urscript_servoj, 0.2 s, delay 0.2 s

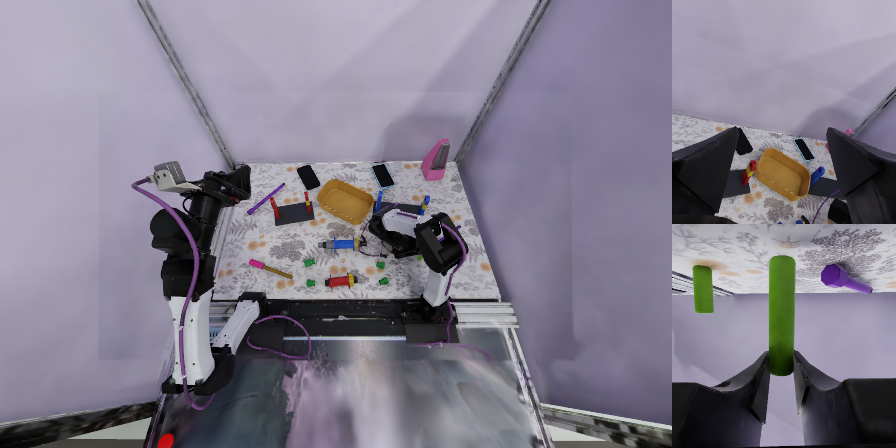R joints 32 107 63 -80 35 -42, 216 -307 97, -8 -73 -68, 100 -9 -3, 22. L joints -2 43 80 -25 3 -27, 229 271 519, 97 -10 21, -19 -88 43, 87. Camera -174 11 958, 51 2 -86, 1 -100 -2
servoj([0.5536, 1.8634, 1.0948, -1.3938, 0.6072, -0.7417]) # right
rq_move(191) # right
servoj([-0.0413, 0.7495, 1.3902, -0.4330, 0.0591, -0.4702]) # left
rq_move(0) # left

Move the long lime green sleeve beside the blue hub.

servoj([0.6896, 1.8179, 1.3575, -1.5876, 0.4102, -0.7325]) # right
rq_move(255) # right
